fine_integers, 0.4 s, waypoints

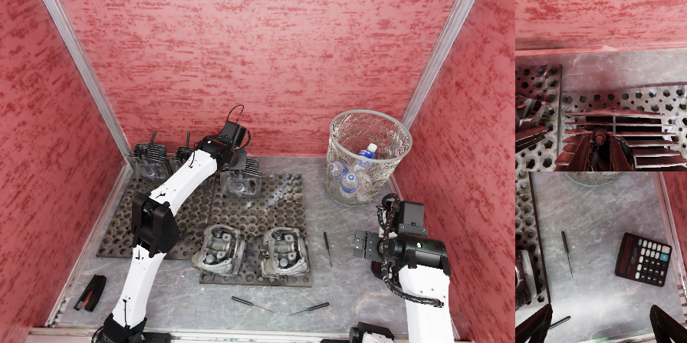R 214 -345 204, 47 -9 -88, -18 -98 1, 90. L 549 67 176, 64 -5 -77, -6 -100 2, 16. Camera -134 -41 882, 67 2 -74, 3 -100 0
21361,-34456,20416,29812,-2679,7578,8982,54875,6660,17622,29197,-809,10500,1579

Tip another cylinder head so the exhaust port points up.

21361,-34457,20416,29805,-2687,7559,9000,54030,6657,19174,29251,-710,11049,3630
